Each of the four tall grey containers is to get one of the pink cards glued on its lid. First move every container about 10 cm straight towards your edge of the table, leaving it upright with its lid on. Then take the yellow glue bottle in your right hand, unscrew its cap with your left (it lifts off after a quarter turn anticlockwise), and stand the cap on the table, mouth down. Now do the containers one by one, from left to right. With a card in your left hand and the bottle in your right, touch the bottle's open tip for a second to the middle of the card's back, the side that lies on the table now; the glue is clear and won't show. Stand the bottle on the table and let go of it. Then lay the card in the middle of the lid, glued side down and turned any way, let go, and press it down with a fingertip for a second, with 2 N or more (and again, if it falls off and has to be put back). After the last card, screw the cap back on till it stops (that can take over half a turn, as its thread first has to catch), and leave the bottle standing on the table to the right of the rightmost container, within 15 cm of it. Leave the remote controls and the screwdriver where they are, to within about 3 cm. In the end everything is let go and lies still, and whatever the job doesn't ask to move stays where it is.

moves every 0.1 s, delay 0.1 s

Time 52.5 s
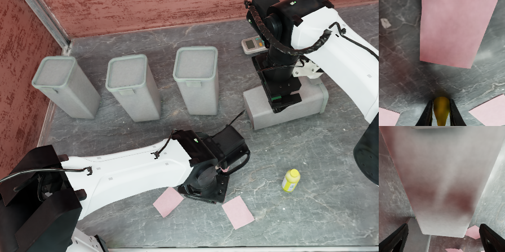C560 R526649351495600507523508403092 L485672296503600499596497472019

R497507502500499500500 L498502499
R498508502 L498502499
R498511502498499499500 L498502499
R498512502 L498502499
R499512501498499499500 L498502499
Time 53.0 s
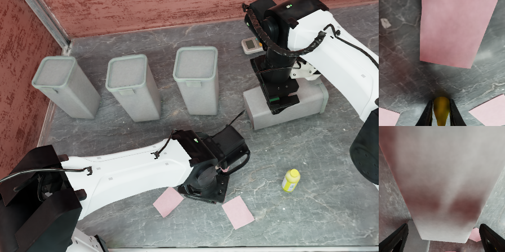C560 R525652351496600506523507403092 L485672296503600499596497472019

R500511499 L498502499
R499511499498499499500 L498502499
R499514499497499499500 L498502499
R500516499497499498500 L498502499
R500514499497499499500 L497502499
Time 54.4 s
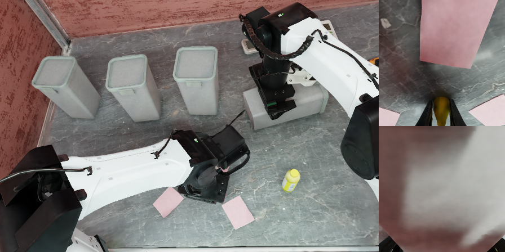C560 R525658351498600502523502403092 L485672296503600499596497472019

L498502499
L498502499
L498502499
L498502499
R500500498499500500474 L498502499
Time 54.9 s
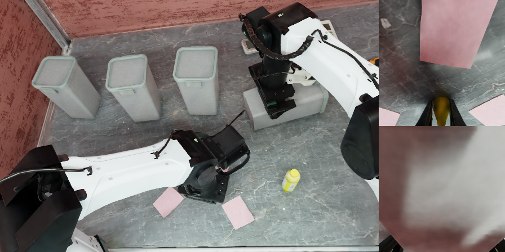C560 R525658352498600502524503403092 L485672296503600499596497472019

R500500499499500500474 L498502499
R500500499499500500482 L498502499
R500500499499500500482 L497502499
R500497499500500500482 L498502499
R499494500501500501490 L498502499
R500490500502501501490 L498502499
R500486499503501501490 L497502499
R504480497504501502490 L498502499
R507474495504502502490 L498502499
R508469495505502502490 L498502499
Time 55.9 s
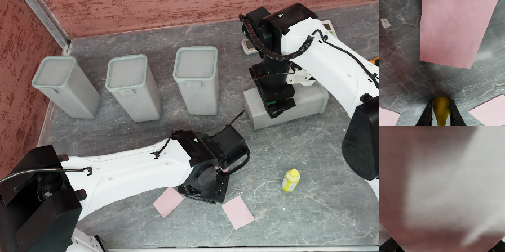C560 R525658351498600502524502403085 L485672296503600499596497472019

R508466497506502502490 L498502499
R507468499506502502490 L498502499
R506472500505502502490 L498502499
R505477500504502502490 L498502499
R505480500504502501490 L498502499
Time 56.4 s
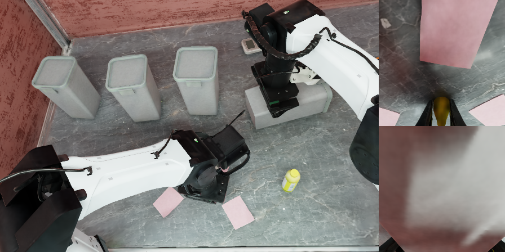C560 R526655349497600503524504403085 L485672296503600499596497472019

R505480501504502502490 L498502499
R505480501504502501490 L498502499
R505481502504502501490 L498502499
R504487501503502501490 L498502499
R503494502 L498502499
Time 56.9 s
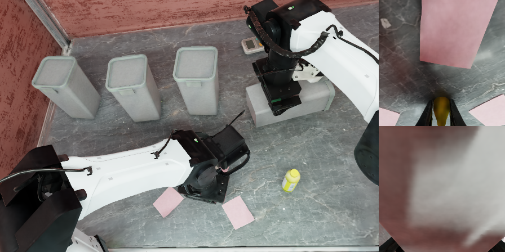C560 R527649349496600506524507403085 L485672296503600499596497472019

R502500502 L498502499
R501504501 L498502499
R500504501 L498502499
R500504501 L498502499
R500503501 L498502499
R500503501 L498502499
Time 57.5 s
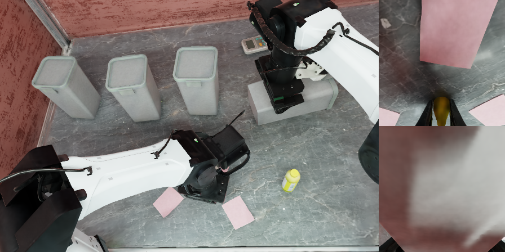C560 R527649349496600507522507403085 L485672296503600499596497472019

R500503501 L498502499
R500502501 L498502499
R500502501 L498502499
L498502499
L497502499
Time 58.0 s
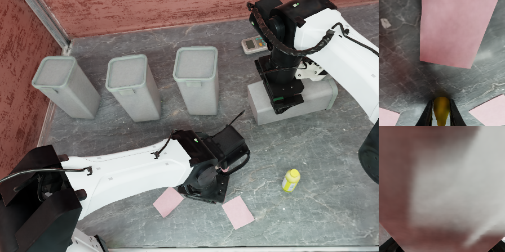C560 R527649349495600507522508403085 L485672296503600499596497472019

L498502499
R504499499501489496490 L498502499
R509496498503480493490 L498502499
R514493497505467489490 L498502499
R518489494506459486490 L498502499
R518481496509454486490 L498502499
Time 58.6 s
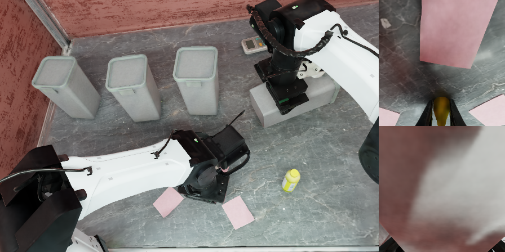C560 R531651348502600507543505410085 L485672296503600499596497472019

R517474499511451487490 L498502499
R515473502513450488490 L498502499
R512475505514450489490 L498502499
R509478506516451491490 L498502499
R507478510518452494490 L498502499
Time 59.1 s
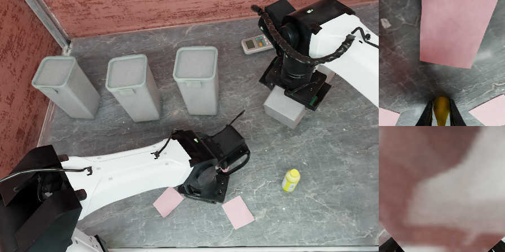C560 R537645346507598519585504447085 L485672296503600499596497472019

R505478511522452495490 L498502499
R504476515525453497490 L498502499
R501477516527454499490 L498502499
R496477519528455501490 L498502499
R490479520529454505490 L498502499
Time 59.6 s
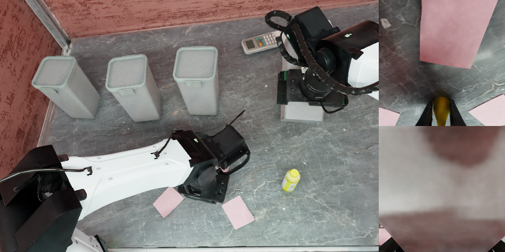C560 R542642342496593538600505498085 L485672296503600499596497472019

R485480521530454509490 L498502499
R481478521532453513490 L498502499
R477473521534452516490 L498502499
R473468520537451518490 L498502499
R470463517539451520490 L498502499
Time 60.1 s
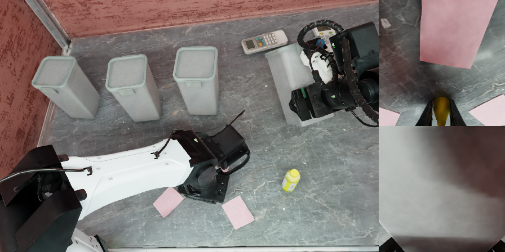C560 R543644343465580549589512545085 L485672296503600499596497472019

R467462514539452522490 L498502499
R465461511539453524490 L498502499
R463463508537454527490 L498502499
R464471505533455529490 L498502499
R467482499529456529490 L498502499
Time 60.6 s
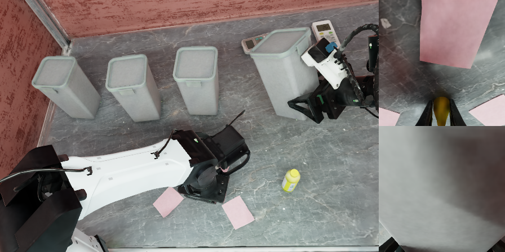C560 R537639346426550545557510582085 L485672296503600499596497472019

R471486494527458528490 L498502499
R472490491526461525490 L498502499
R473493491526463523490 L498502499
R477495492523469519490 L498502499
R480496495521474516490 L498502499
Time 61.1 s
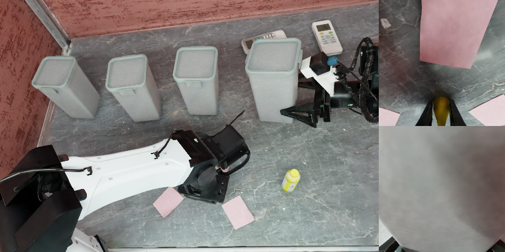C560 R531646345405523520522506597085 L485672296503600499596497472019

R485496495517481513490 L498502499
R488498495513486510490 L498502499
R489501494509489508490 L498502499
R490505493506490507490 L498502499
R490510492503491506490 L498502499
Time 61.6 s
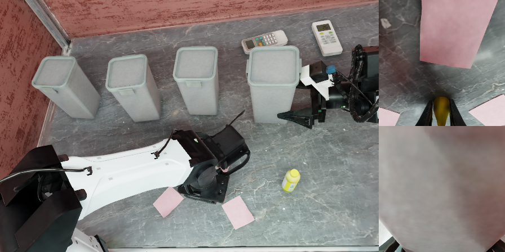C560 R529649346402514514513495599085 L485672296503600499596497472019

R490514491501492505490 L498502499
R490513490500492505490 L498502499
R491512489500492505490 L498502499
R492507490500492505490 L498502499
R492503490500493505490 L498502499
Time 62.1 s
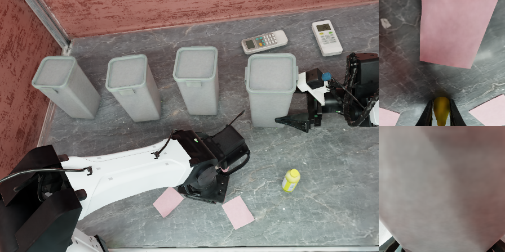C560 R528655346402514513512496599085 L485672296503600499596497472019

R492499490501493505490 L498502499
R492498490501493505490 L498502499
R493498490501492505490 L498502499
R493498490500492505490 L498502499
R494499491500493504490 L498502499
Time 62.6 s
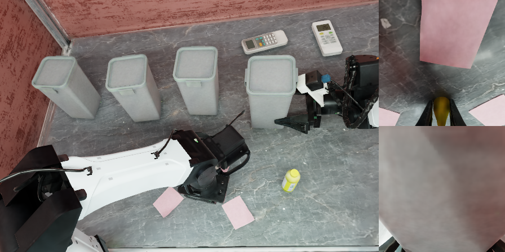C560 R527655345401512511510496599085 L485672296503600499596497472019

R496497494501495503490 L498502499
R498496498502497502490 L498502499
R499496500 L498502499
R500498502 L498502499
R500499502 L498502499
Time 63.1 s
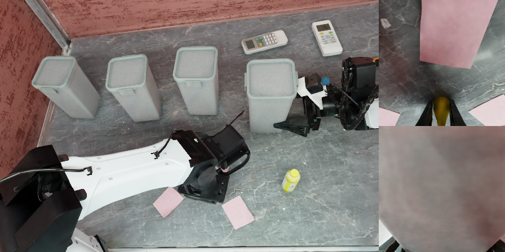C560 R526654343401509506506496600085 L485672296503600499596497472019

R500500502 L498502499
R500500502 L498502499
L498502499
L498502499
L498502499
L498502499
R500503501 L498502499
R500505501499501500490 L498502499
R500508501498500499490 L498502499
R500509501497500499490 L498502499
R500510500496500499490 L498502499
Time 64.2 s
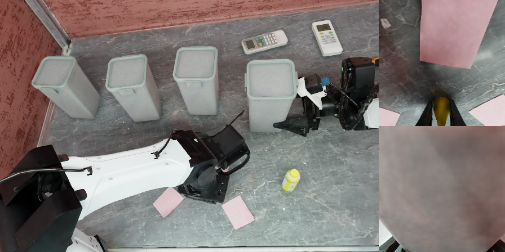C560 R526656343401509506505496600085 L485672296503600499596497472019

R500511498495501500490 L498502499
R500511498495501500490 L498502499
R501510498496501500490 L498502499
R501507497496501499490 L498502499
R501505497496501499490 L498502499
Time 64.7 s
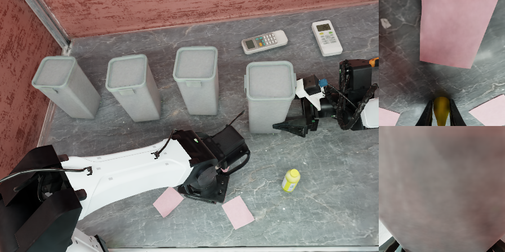C560 R526658344401509506505497600085 L485672296503600499596497472019

R500504497496500499490 L498502499
R500504497497501499490 L498502499
R501503498497501500514 L498502499
R500502498498501500509 L498502499
R500503498498501500507 L498502499
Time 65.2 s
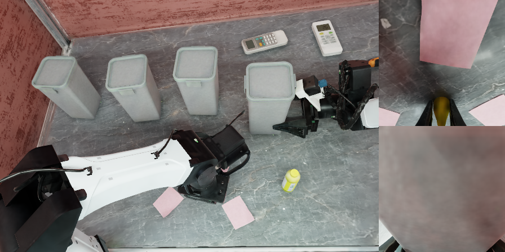C560 R526658344401509506506498600092 L485672296503600499596497472019

R500504497 L498502499
R500504497 L498502499
R500503499 L498502499
R505502500498502499500 L498502499
R510501500499503499500 L498502499
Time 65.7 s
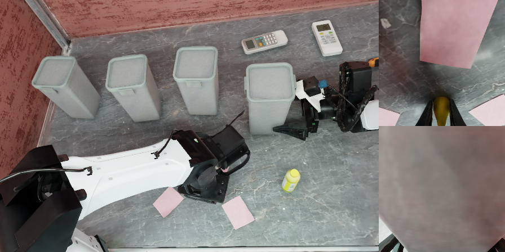C560 R526659343401509506506500600092 L485672296503600499596497472019

R516501500498505499500 L498502499
R521499500498506499500 L498502499
R526496501499507499500 L498502499
R527493502501508499500 L498502499
R529489501502509499500 L498502499
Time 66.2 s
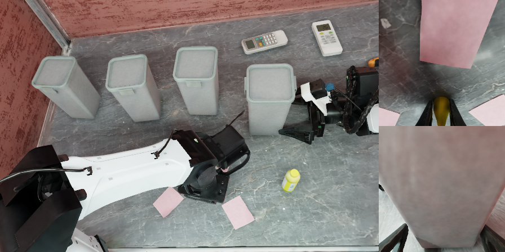C560 R532662342401510511512506599092 L485672296503600499596497472019

R532486501503509499500 L498502499
R532485503504509499500 L498502499
R530485504504509499500 L498502499
R519488502503506499500 L498502499
R511490501503503499500 L498502499
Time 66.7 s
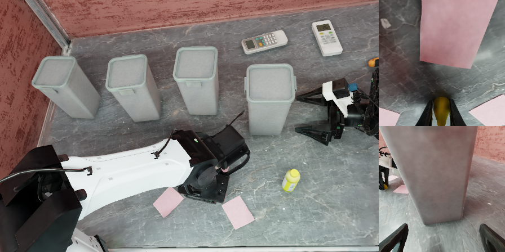C560 R542660341403511521522508597092 L485672296503600499596497472019

R506490503504502499500 L498502499
R505490503504502499500 L498502499
R505490503504502499500 L498502499
R505490504504502499500 L498502499
R505490504503501499500 L498502499
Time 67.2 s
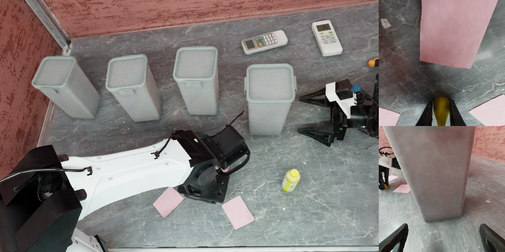C560 R543659341403511522522506597092 L485672296503600499596497472019

R504494503 L498502499
R502498502 L498502499
L498502499
R500500502 L498502499
L498502499
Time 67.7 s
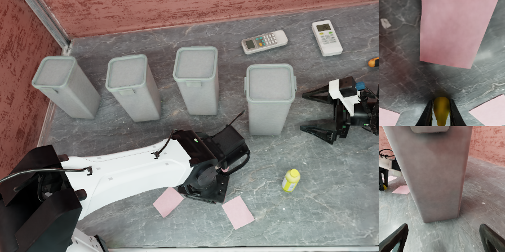C560 R544658342403511523523505597092 L485672296503600499596497472019

L498502499
L498502499
L498502499
L498502499
L498502499499500501514
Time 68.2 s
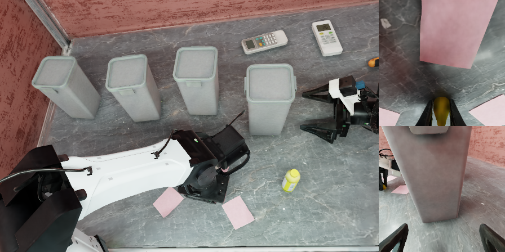C560 R544658342403511523523505597092 L485672296503600499596497472019

L498502499499500501514
L498501499499500501511
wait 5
L501491499
L501483500
L500467497500503499500
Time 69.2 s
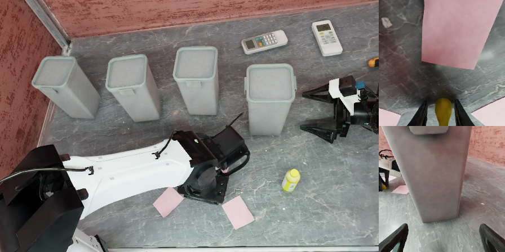C560 R544658342403511523523505597092 L484673296501600499596498472031

L500452495502505498500
L492449486511521499491
L481453476519536501491
L465471471523547510494
L452487475524550520500
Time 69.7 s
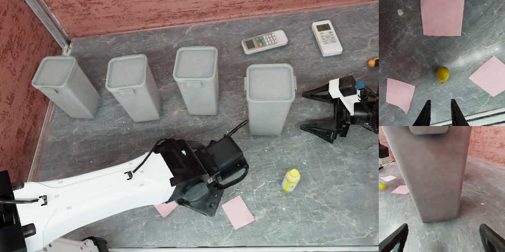C560 R544658342403511523523505597092 L478662286499599511583507445023

L453494484524551524500
L457493490525551525500
L467492496523546511500
L475494501520540498500
L489499509516526482500
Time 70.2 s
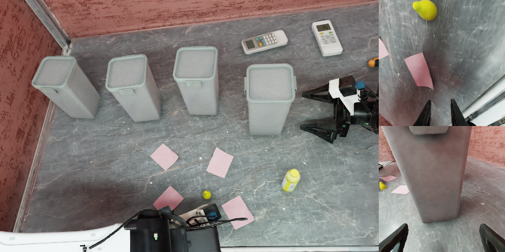C560 R544658342403511523523505597092 L458665276492591540528541413022

L505504512514517471500
L515500511509509476500
L518494508506504483500
L520487507504501490500
L516488505503500492500
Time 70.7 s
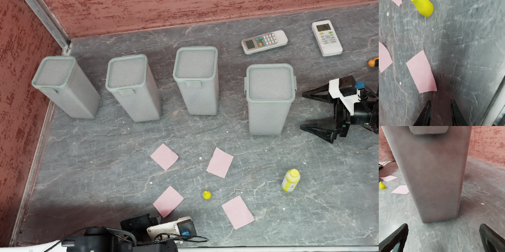C560 R544658342403511523523505597092 L456669278517586548523544413022

L513489505503499493500
L512489504502499493500
L510489503502499493500
L509490502501499494500
L507492501501500496500
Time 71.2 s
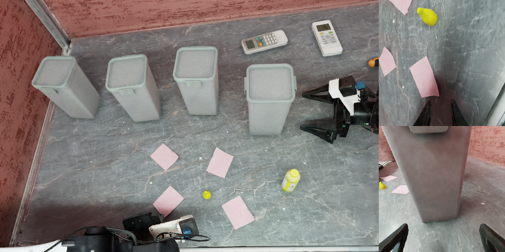C560 R544658342403511523523505597092 L458668279520585550525544414022

L505494501
L503497500
hold
hold
hold
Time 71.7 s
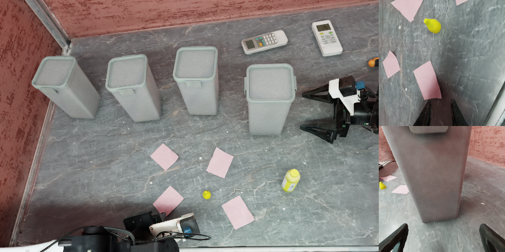C560 R544658342403511523523505597092 L459666279522584550526544414022

hold
L499503502500500502500
L498505504500500505500
L497508506499499508500
L497509507499498511500
L499509505498498513500
L500509504497498514500
L500509504496497514500
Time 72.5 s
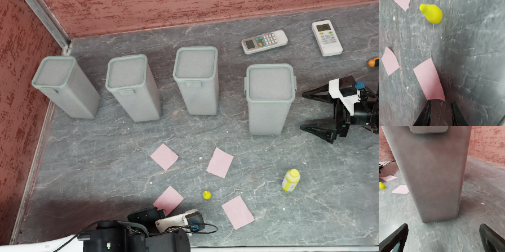C560 R544658342403511523523505597092 L458669282506586550521548415022

L498510504496496513500
L497509502496497511500
L496509500497498510500
L495506499497498507500
L495504498498499504500
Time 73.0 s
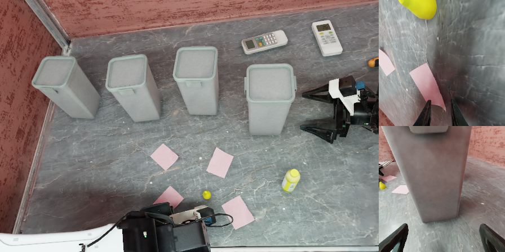C560 R544658342403511523523505597092 L458672284491587548517549414022

L494502498498499502500
L494503498
L494503498
L493503497498499502500
L494502497
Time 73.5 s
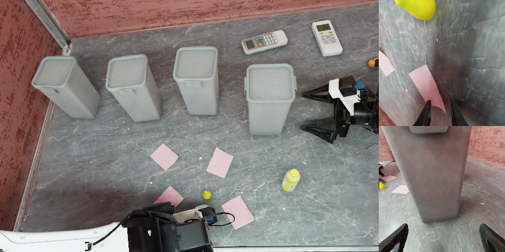C560 R544658342403511523523505597092 L459672284491587548517549414022

L494503497
L495502497
L495502498
L496502498
L497502499
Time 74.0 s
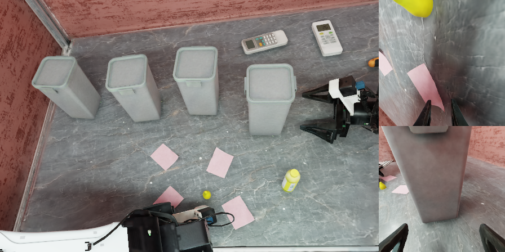C560 R544658342403511523523505597092 L458673283490588547517548414022

L497501499
L497501500
L498501500
hold
hold
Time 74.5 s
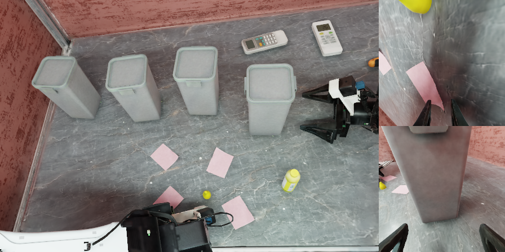C560 R544658342403511523523505597092 L458673283490588546517547414022

hold
R500500485503500501478
R500500470505499501478
R505496451507501502488
R510484444510503503500
R512473442514505503500
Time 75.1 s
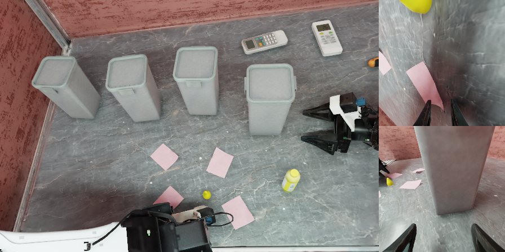C560 R545661329404510525526506597071 L458673283490588546517547414022

R510471443515505503500
R499478444512502503500
R491485444509499502500
R482494452507494501500
R479499460506491500500
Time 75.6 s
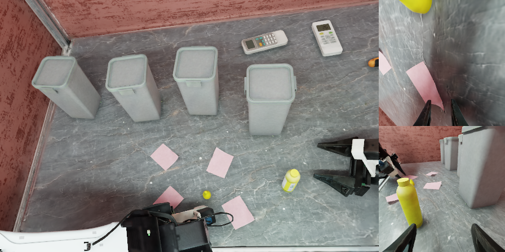C560 R545658305405505530530501595071 L458673283490588546517547414022

R484499477505492500500
R490500486503495500500
R496499493502498500500
R498498493
R498499493
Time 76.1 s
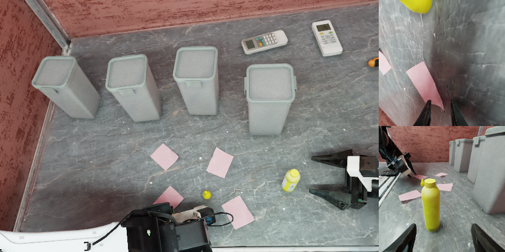C560 R542658301403504525525496597071 L458673283489588546517548414022

R498499493
R498499495
R498498496
R499499498
hold
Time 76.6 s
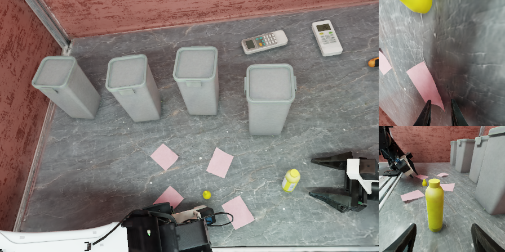C560 R541657299403504524524496597071 L458673283489588547517548414022

hold
hold
R495502501499497500500
R490504501499494500500
R483508501498490500500
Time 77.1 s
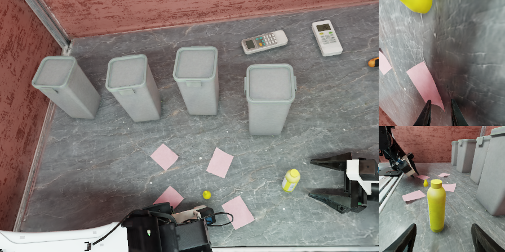C560 R540658299402504521521497598071 L458673283489588547517548414022

R478512501497488501500
R477516500495488501500
R478516499495489500500
R484510501497492500500
R488507502498494500500
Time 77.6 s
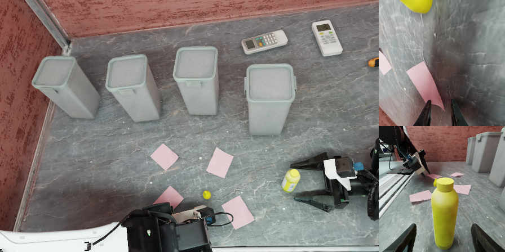C560 R531661299400504504504499600071 L458673283489588547517548414022

R494508501497497500500
R497507500497499500500
R499506500
R500504501
R500503501
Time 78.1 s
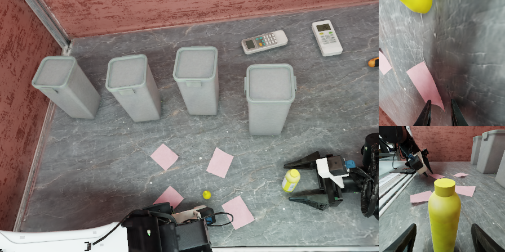C560 R529663299400504501501500600071 L458673283489588547517548414022

R500503501
R500503501
R500502501
hold
hold
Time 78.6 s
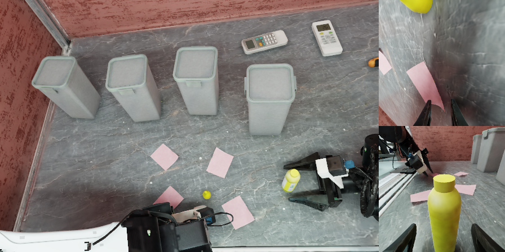C560 R529663299400504501501501600071 L458673283489588547517548414022

hold
hold
hold
L499502501500500500494
L499504502500500500494
L499505503500500500493
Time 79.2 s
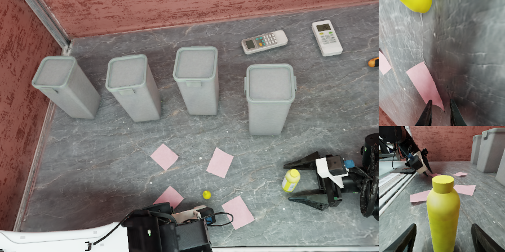C560 R529663299400504501502501600071 L457673284489588547518548414016

L499506503
L499506502499501501486
L499506500498502500488
L500504498498502500495
L501505495496502500500
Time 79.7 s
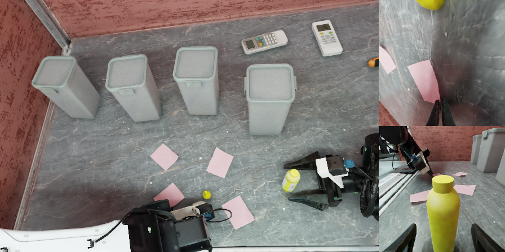C560 R529663299400504501502501600071 L457673286488586550518551416003

L501502495496502500500
L501498495495502500500
L498487492495502500499
L496476488495502499500
L510457492497507497500
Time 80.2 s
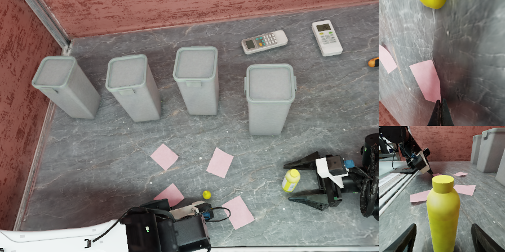C560 R529663299400504501502501600071 L455672285488587548518549415000

L527441501501511495500
L548434509504518492500
L558436512504524492500
R500500500500500500460 L565442512505530492500
R500500500500500500460 L572445511506534492500
